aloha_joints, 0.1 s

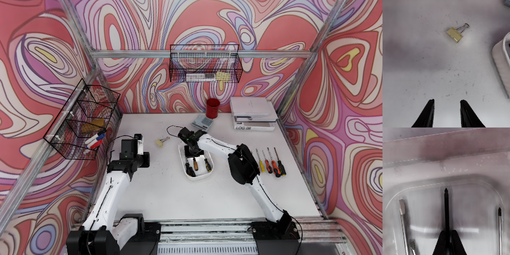R joints 45 143 121 -56 8 37, 395 50 17, 25 3 -97, 12 -99 0, 7. L joints 0 61 46 -37 0 1, 296 296 164, 63 -1 -78, -1 -100 1, 31. Camera -129 68 898, 64 -1 -77, -1 -100 0
[-0.004, 1.063, 0.806, -0.640, 0.007, 0.015, 0.33, 0.787, 2.500, 2.113, -0.985, 0.139, 0.640, 0.08]

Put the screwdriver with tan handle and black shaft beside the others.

[-0.004, 1.063, 0.806, -0.640, 0.007, 0.015, 0.33, 0.785, 2.489, 2.232, -1.142, 0.140, 0.636, 0.00]
